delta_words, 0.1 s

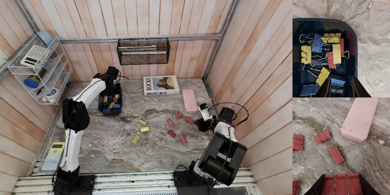R 313 769 447, -24 72 65, 93 -2 36, 50. L -226 748 662, 2 91 42, 99 -8 13, 33. Camera 857, -1 77 64, 100 2 0

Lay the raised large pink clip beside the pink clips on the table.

R left 3 down 8 away 1 ccw 1 tipleft 2 close 7 L left 6 down 11 near 1 tipnear 2 ccw 2 tipleft 1
